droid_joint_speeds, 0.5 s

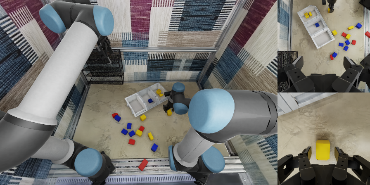R joints -239 -85 138 -144 -90 -14, 381 -202 46, 0 0 -100, 16 -99 0, 51. L joints -155 -96 75 -75 -105 67, 440 199 520, 0 -28 -96, -100 0 0, 85. Camera -106 57 884, 63 -1 -77, -2 -100 -1

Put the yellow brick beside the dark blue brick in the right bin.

[0.00, 0.00, 0.01, -0.02, 0.00, 0.02, 0.92, 0.00, 0.00, 0.00, 0.00, 0.00, 0.00, 0.00]
